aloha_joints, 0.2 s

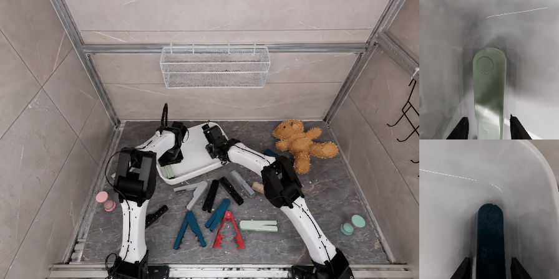R joints 39 149 123 -24 22 -4, 546 37 42, 70 6 -71, 41 -85 33, 40. L joints -13 126 96 -55 -19 -34, 443 261 45, 15 30 -94, 40 -89 -22, 39. Camera -111 65 879, 64 0 -77, 0 -100 -1
[-0.220, 2.202, 1.678, -0.960, -0.337, -0.595, 0.43, 0.674, 2.604, 2.148, -0.421, 0.389, -0.064, 0.44]

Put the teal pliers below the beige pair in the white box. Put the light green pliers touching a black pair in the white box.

[-0.156, 2.030, 1.752, -1.111, -0.297, -0.425, 0.65, 0.650, 2.304, 1.965, -0.503, 0.369, -0.099, 0.74]
